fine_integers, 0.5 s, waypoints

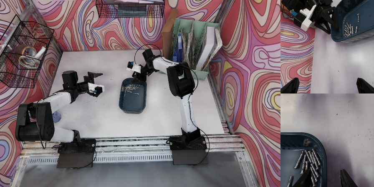R 419 -9 61, 0 72 -70, 99 -8 -8, 45. L 338 180 142, 55 -74 -39, -57 1 -82, 93. Camera -187 -44 882, 51 -1 -86, -3 -100 -1
41893,-912,6110,-18302,-16388,-6932,4479,33812,17966,14232,-13433,21608,-16748,9260

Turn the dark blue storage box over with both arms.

41689,-1242,5127,-18642,-16261,-6680,52,33831,17987,14207,-13459,21603,-16706,9260
